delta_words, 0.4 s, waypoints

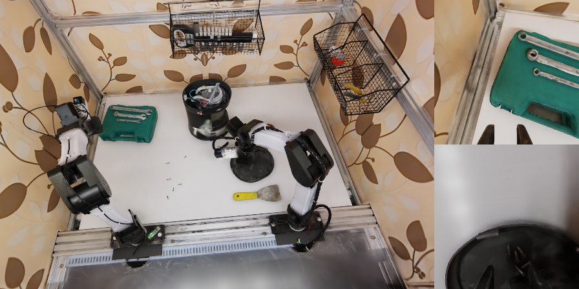R 77 913 456, -12 99 -3, 1 3 100, 31. L -523 782 573, -19 71 67, 97 1 26, 19. Camera 956, -2 86 52, 100 2 0

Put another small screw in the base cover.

R left 159 up 16 away 11 tipaway 1 ccw 4 tipleft 6 open 1 L right 0 close 1
